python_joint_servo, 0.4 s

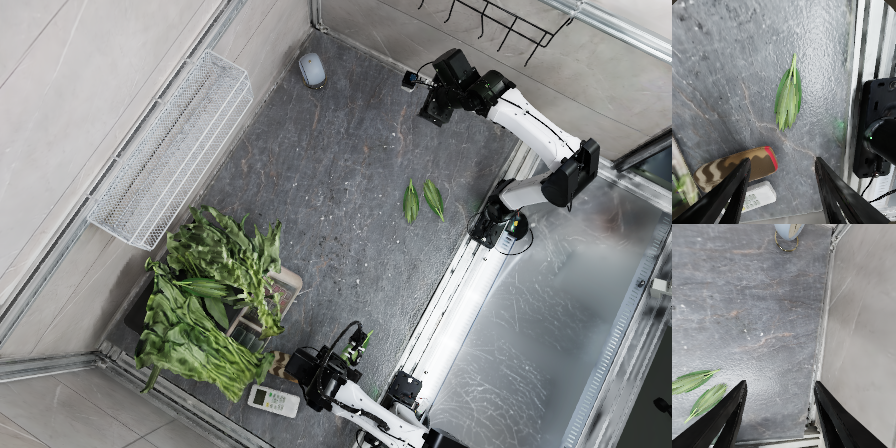R joints -18 78 72 -55 -1 -28, 318 -406 209, 46 -12 -88, 12 -97 20, 70. L joints 0 74 51 -70 9 96, 183 276 105, -6 -16 -98, -99 10 5, 68. Camera 235 199 1312, 11 -19 -98, -86 -50 0
right.servo_j([-0.312, 1.364, 1.254, -0.958, -0.020, -0.482])
right.gripper.move(0.070)
left.servo_j([0.006, 1.284, 0.881, -1.223, 0.159, 1.678])
left.gripper.move(0.068)

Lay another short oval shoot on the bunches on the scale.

left.servo_j([0.026, 1.337, 0.732, -1.050, 0.216, 1.917])
